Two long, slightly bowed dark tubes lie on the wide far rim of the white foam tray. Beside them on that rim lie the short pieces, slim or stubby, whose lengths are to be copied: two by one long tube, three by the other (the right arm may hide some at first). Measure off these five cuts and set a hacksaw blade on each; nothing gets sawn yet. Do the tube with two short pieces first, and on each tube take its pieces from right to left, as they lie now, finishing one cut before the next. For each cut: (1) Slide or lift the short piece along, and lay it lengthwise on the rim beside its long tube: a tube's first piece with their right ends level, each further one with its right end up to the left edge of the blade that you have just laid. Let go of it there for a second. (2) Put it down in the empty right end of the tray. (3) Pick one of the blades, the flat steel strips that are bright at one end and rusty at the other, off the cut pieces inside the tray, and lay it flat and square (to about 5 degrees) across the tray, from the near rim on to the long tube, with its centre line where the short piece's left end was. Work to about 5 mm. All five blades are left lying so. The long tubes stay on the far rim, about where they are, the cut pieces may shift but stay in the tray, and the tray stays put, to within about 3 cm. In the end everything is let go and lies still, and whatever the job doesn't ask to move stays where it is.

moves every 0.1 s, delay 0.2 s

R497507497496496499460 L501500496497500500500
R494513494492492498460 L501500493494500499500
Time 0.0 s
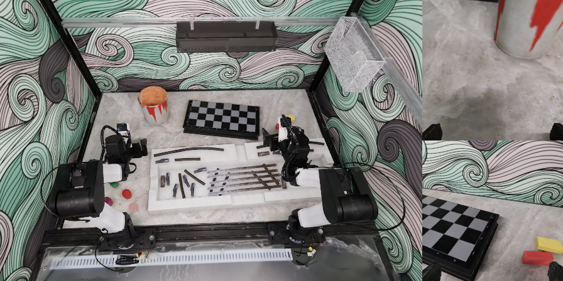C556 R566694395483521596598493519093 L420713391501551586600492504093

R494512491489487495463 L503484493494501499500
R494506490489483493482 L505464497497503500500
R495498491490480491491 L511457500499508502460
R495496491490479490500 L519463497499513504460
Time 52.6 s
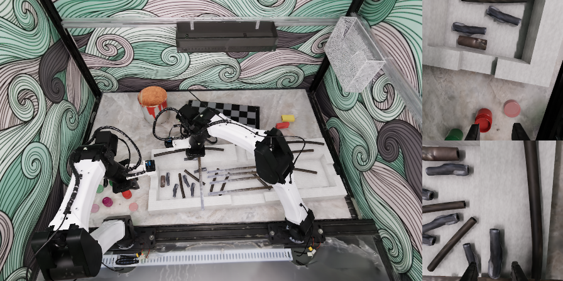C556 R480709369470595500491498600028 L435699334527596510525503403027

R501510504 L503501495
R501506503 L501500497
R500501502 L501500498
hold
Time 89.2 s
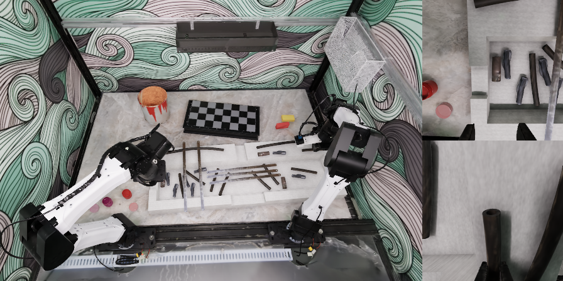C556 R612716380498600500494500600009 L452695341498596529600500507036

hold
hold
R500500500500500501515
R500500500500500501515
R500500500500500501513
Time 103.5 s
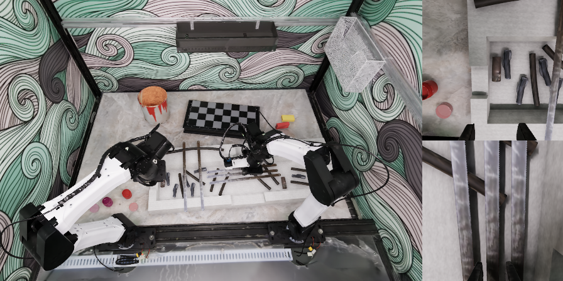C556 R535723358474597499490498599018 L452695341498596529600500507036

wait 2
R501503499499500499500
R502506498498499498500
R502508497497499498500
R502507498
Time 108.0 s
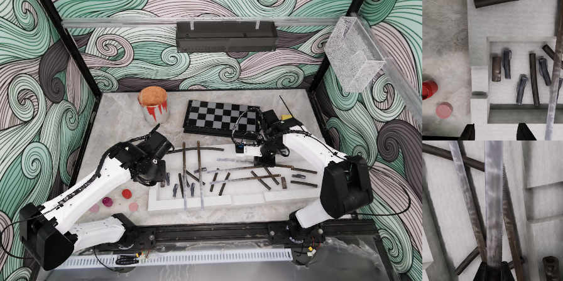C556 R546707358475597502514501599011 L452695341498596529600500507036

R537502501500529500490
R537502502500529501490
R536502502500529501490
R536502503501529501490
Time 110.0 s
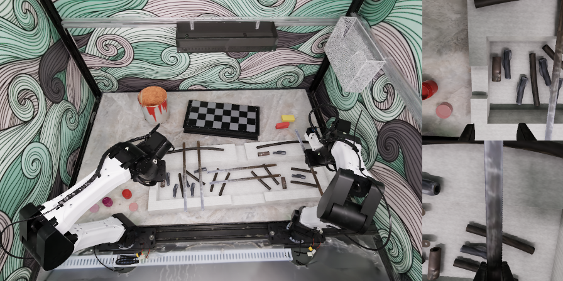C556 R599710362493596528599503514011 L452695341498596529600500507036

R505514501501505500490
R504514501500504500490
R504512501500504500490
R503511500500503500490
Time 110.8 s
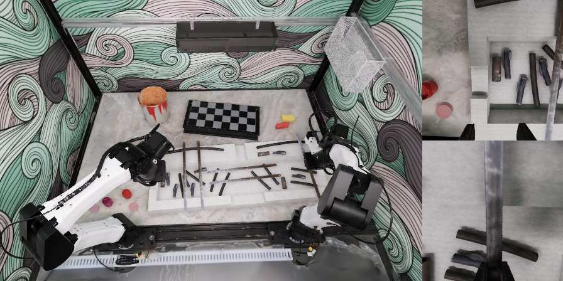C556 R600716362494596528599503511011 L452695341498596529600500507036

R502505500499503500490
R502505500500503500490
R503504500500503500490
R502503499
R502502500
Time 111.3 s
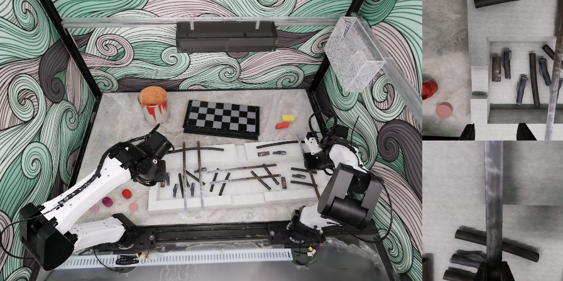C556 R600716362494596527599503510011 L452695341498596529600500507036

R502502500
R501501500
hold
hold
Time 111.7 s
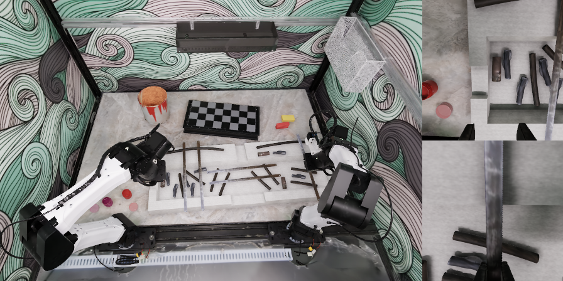C556 R600717362495596528600503508011 L452695341498596529600500507036

hold
R500500499500500500526
R500500499500500500526
R500500500500500500520
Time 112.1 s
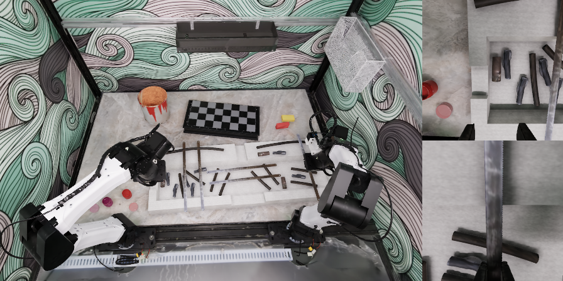C556 R600717362495596528600503508013 L452695341498596529600500507036

hold
hold
hold
R498495497498500501500
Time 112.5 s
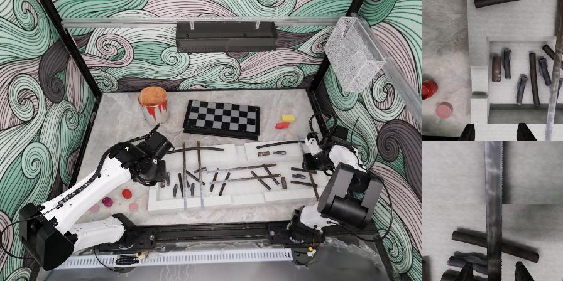C556 R600717361495596527600503508036 L452695341498596529600500507036

R496491493497500502500
R495479494497499502500
R496467497498498501500
R496463505501493498492
R493468508502488497492
R487481507500481496500
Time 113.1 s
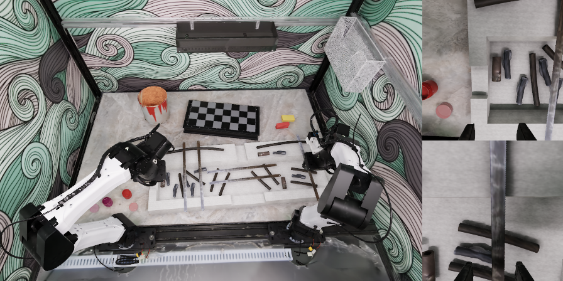C556 R600713361493597525600505508034 L452695341498596529600500507036

R483489508499475496500
R482493509499471495500
R483496510498470495500
R483496510498470495500
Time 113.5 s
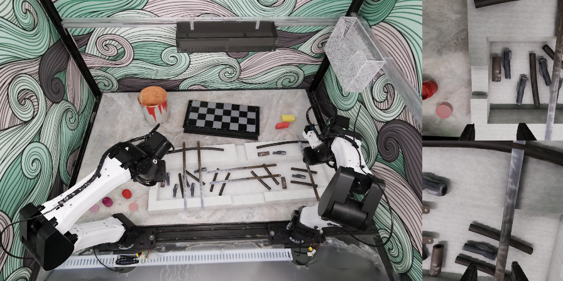C556 R597707364493596525597501523028 L452695341498596529600500507036

R483496510499469495500
R483496510499469495500
R483496510499469495500
R482496510498469495500
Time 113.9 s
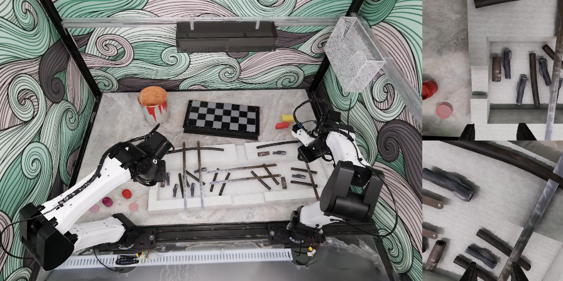C556 R592707367490597522587498549028 L452695341498596529600500507036

R482496509498469495500
R483496509498469495500
R483497507498469495500
R483498507498469495500
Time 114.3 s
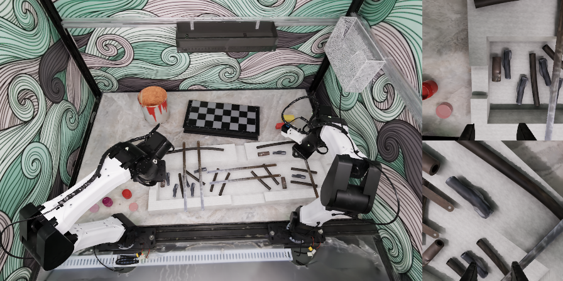C556 R587707371489598519570494571028 L452695341498596529600500507036

R482498507498469495500
R482497508497469495500
R483497508497469495500
R483497509498470495500
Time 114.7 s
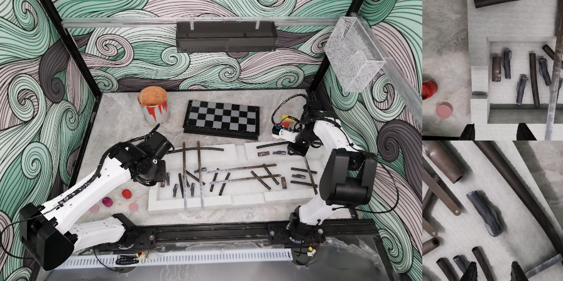C556 R582707374490598515547492588028 L452695341498596529600500507036

R483498508498470495500
R488498504498477496500
R491502503498482497500
R493505501499487498500
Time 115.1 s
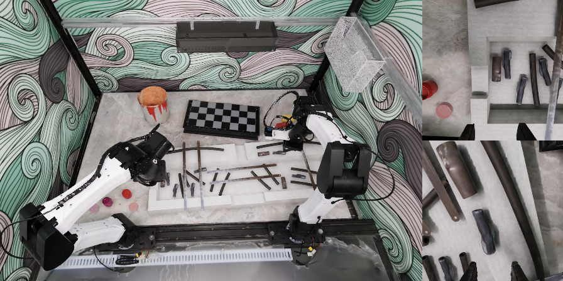C556 R577707378491599512521490597028 L452695341498596529600500507036

R493507502499488498500
R492507503499489499500
R494508500498492499500
R495509497498494499500
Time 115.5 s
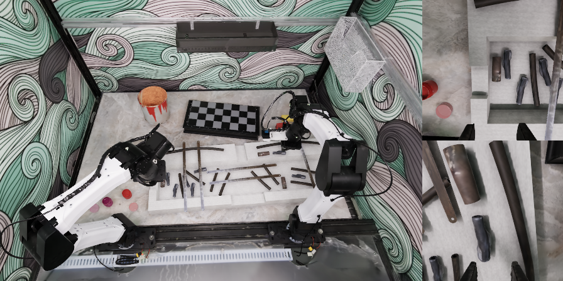C556 R576708379492599511510490599028 L452695341498596529600500507036

R495510495497495500500
R495510494497495500500
R495507495497496500500
R495505495497496500500
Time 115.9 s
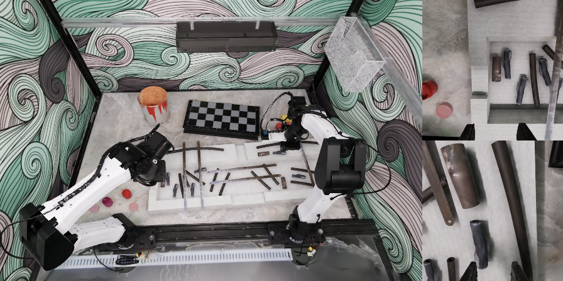C556 R575711380492599511507490599028 L452695341498596529600500507036

R495504495497496500500
R495504495497496500500
R495504495497496500500
R496503495497497500500
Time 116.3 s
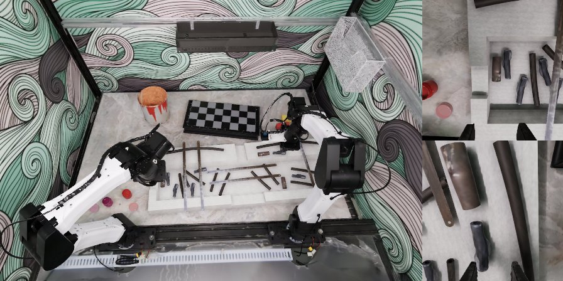C556 R575711380492599511507490599028 L452695341498596529600500507036

R498502495
R499501496
R500500497
R500500498
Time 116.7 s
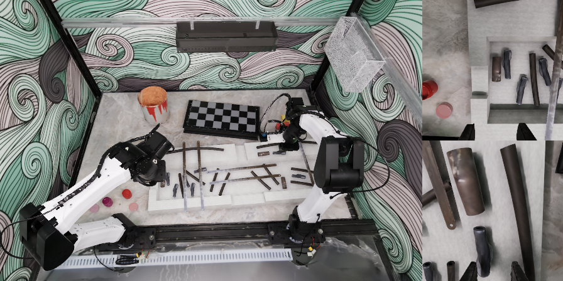C556 R574712379492599509504491600028 L452695341498596529600500507036

hold
hold
hold
hold
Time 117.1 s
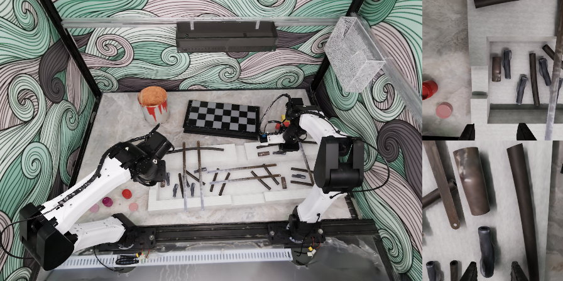C556 R574712378492599507504493600028 L452695341498596529600500507036

hold
R500503500499500500500
R500507499498500500500
R500509499497500500500
R500509499
R500508499497500500500
R500509499
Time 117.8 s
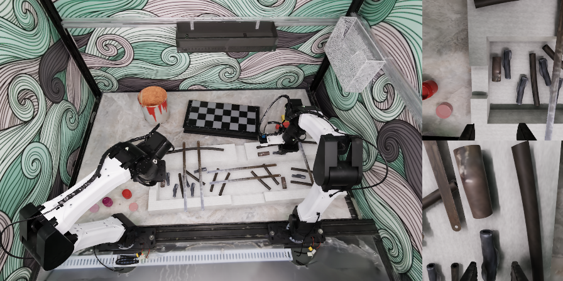C556 R574714378492600505504496600028 L452695341498596529600500507036

R500510499497500500500
R500506499
R500504500
hold
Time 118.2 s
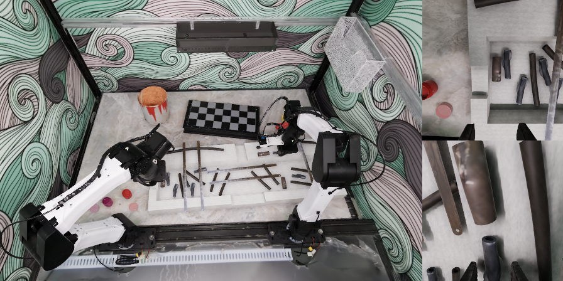C556 R574717377492600501504499600028 L452695341498596529600500507036

hold
hold
R500500501500500500478
R500500501500500500478
R500500501500500500491
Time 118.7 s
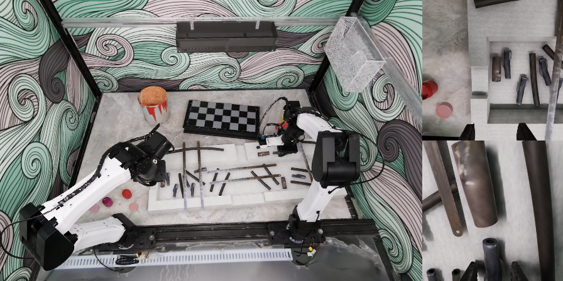C556 R574717377492600501504500600022 L452695341498596529600500507036

R500500501501500500495
R500500501501500500495
R500500501501500500495
R502494498499500500490
R503489496
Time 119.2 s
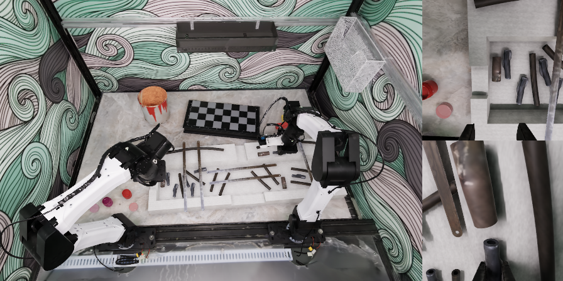C556 R574717377492600501504500600012 L452695341498596529600500507036

R516487498499497500490
R527486501500495500490
R533487504501494500490
R525491502501495500490
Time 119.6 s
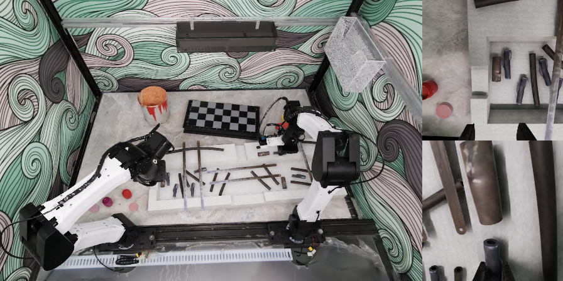C556 R575716377492600499502501600012 L452695341498596529600500507036

R519497500500494500490
R516500499499494500490
R516501500499495500490
R517500501500497500490
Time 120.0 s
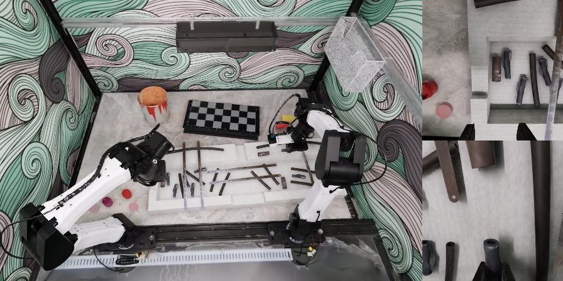C556 R583714378492600501498499600012 L452695341498596529600500507036

R515499502
R513499503501498500490
R511499503
R511500503
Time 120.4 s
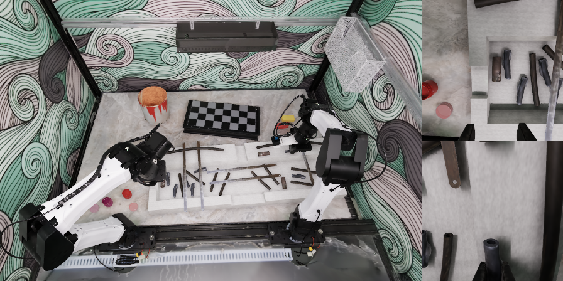C556 R587716378492600500494500600012 L452695341498596529600500507036

R511501503
R509500503
R507499503
R505499502
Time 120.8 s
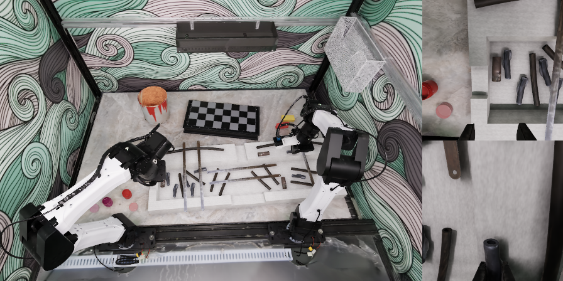C556 R589716378492600500492500600012 L452695341498596529600500507036

R505499502
R505499502
R505499502
R504499502
R502498502
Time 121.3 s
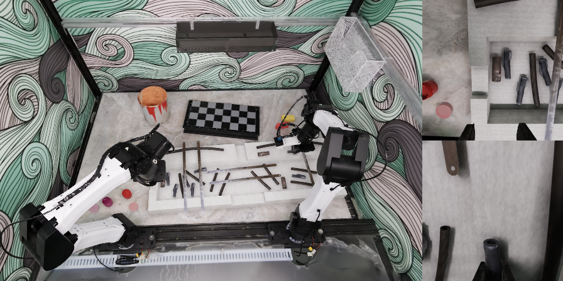C556 R590717378492600500492499600012 L452695341498596529600500507036

R501498502
R500498502
hold
hold
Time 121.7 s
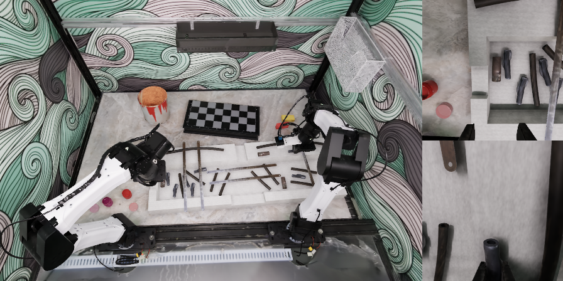C556 R590716379492600501493499600012 L452695341498596529600500507036

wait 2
R500500499499499500517
R500500499499499500517
R500500499499500500514
R499501497
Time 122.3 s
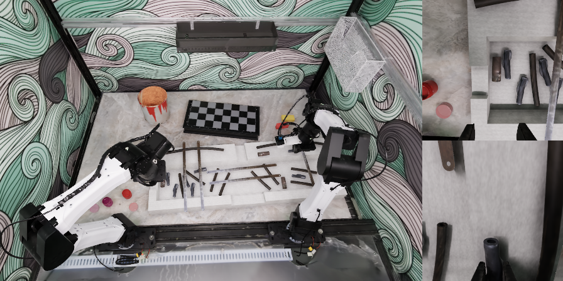C556 R591716379492600501493498600020 L452695341498596529600500507036

R499501497
R499501498
R500503498
R500506498
R500506498
R500506499
R500505499
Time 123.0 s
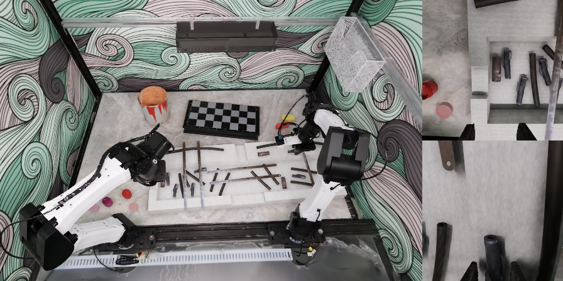C556 R591716379492600500492499600027 L452695341498596529600500507036

R500505499
R500504499
R500504499
R500504499
R500503500
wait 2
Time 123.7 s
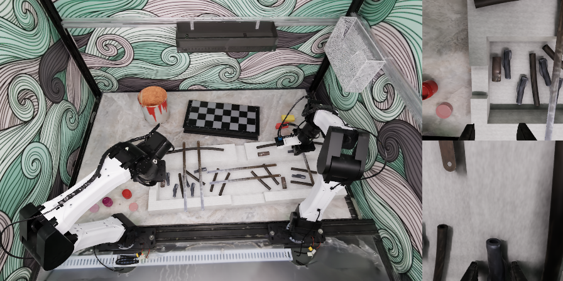C556 R590717378492600500492500600027 L452695341498596529600500507036

hold
hold
hold
R500500499500500500479
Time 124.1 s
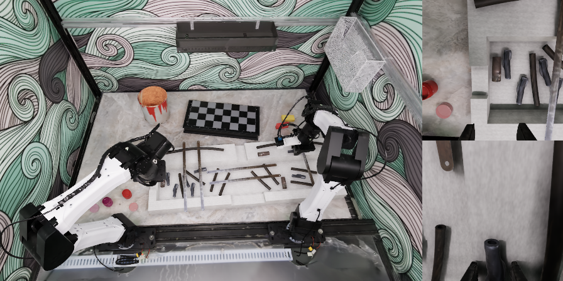C556 R591718379492600500492499600027 L452695341498596529600500507036

R500500499500500500479
R500500499500500500490
R500499499500500500495
R500499499500500500495
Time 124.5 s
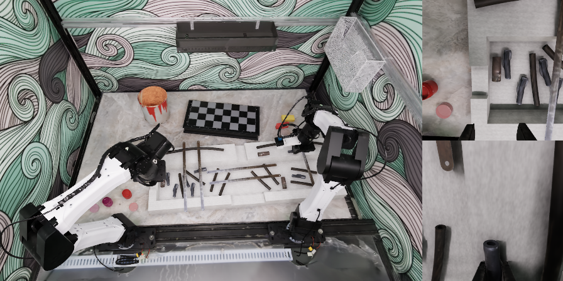C556 R591718379492600500492499600012 L452695341498596529600500507036

R500499499500500500495
R498496496498500500490
R496492493497500501490
R494479492496500501490
R493467490496500501490
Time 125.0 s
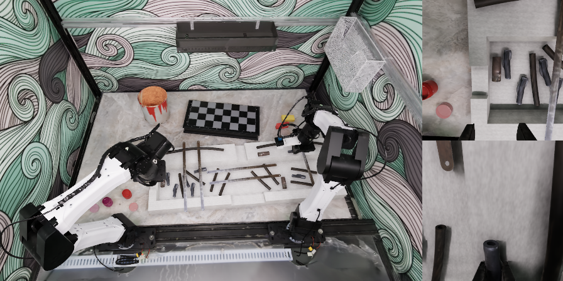C556 R591718379492600500492499600012 L452695341498596529600500507036

R499457494500503500490
R503454495503505499490
R514464484504511499490
R523477476504516499490
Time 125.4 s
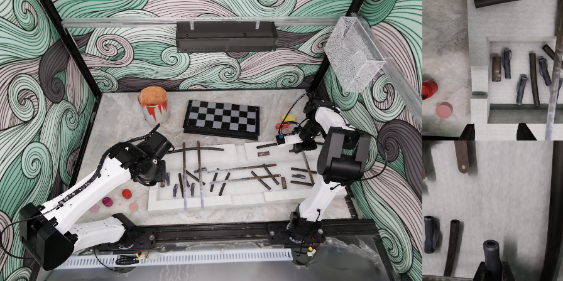C556 R590712377491600497493503600012 L452695341498596529600500507036

R523487476503516499490
R522495473501516500490
R522498474502516499490
R524499473502517499490
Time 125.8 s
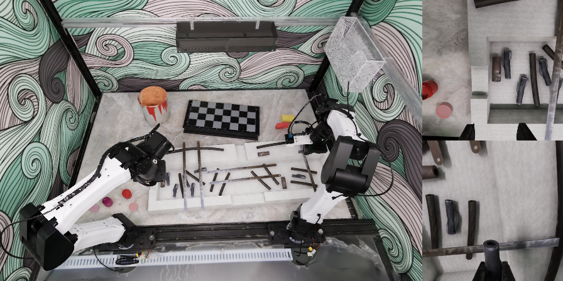C556 R597707370492600500508501600012 L452695341498596529600500507036

R528498473504518499490
R526498477504516498490
R523498480504514498490
R517497487504511498490
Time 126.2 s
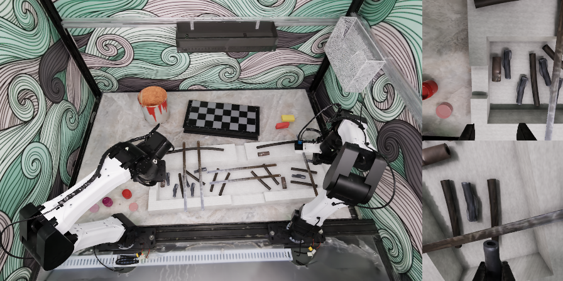C556 R605709359491600500526503597012 L452695341498596529600500507036

R514499491504508497490
R511501493504507497490
R510501494504506498490
R510500497504505498490
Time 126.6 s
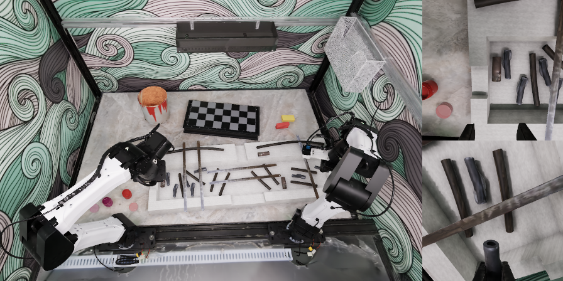C556 R610711353491600501537502593012 L452695341498596529600500507036

R509498499504504497490
R507497500504503497490
R504498500503502498490
R503499500502502499490
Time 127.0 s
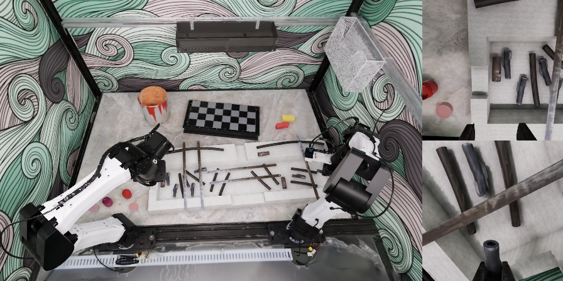C556 R613713351491600502542502591012 L452695341498596529600500507036

R501500500
R501499501
R502497501
R503495502
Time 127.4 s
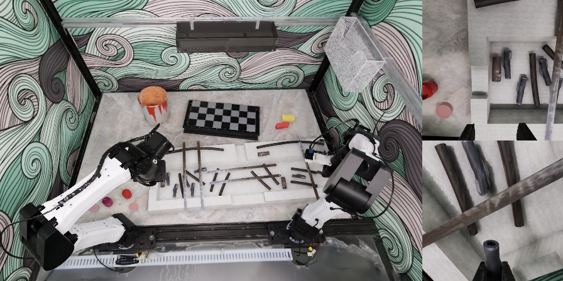C556 R613714350491600501542502591012 L452695341498596529600500507036

R503495503
R502495503
R502495503
R502495502
R502495502
R501496502
R501498502
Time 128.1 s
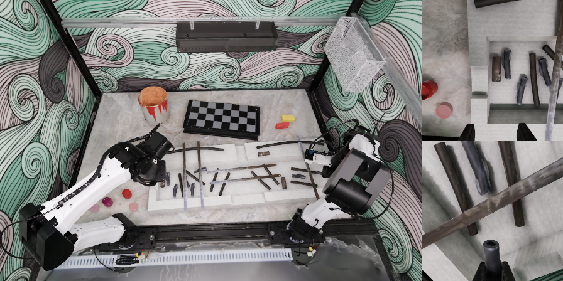C556 R613714350492600502543501590012 L452695341498596529600500507036

R500499502
R500499502
R500499502
R500499502
R500499502
R500499502
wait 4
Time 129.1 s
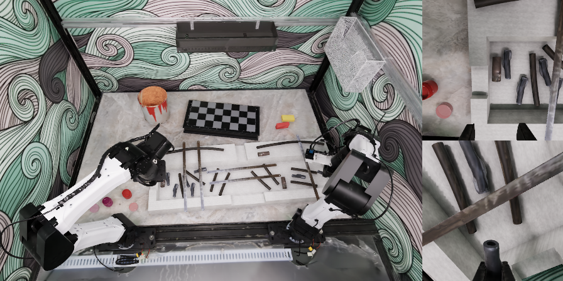C556 R613713350493600503544500590012 L452695341498596529600500507036

hold
R502505503501500499490
R504511506503500498490
R504520505
R502527502
R499528499
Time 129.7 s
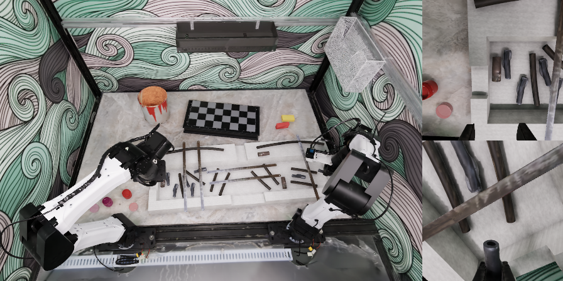C556 R615714352495600506544497590012 L452695341498596529600500507036

R498527498
R497524497
R496522496498499502490
R496521496497499503490
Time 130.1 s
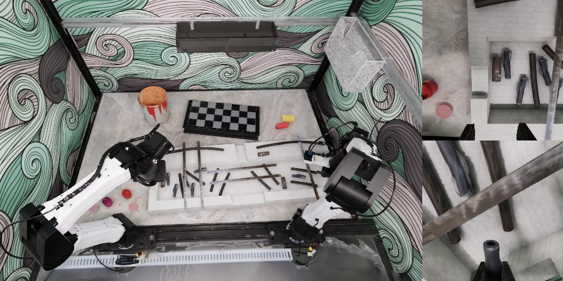C556 R615719353496600508544495590012 L452695341498596529600500507036

R495519495497499503490
R494518493496499503490
R492517491496499504490
R491517490495499504490
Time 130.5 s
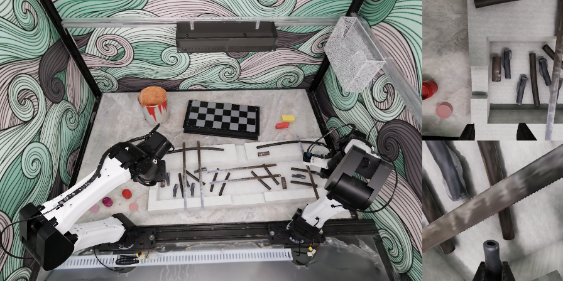C556 R615723353496600508544495590012 L452695341498596529600500507036

R491515490495499504490
R492513491496499503490
R494511492496500503490
R494511492496500503490
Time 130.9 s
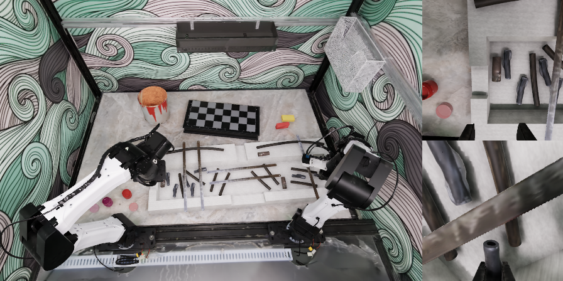C556 R615725352495600507544496590012 L452695341498596529600500507036

R494510492496500503490
R494510492497500503490
R495508493497500502490
R497505496
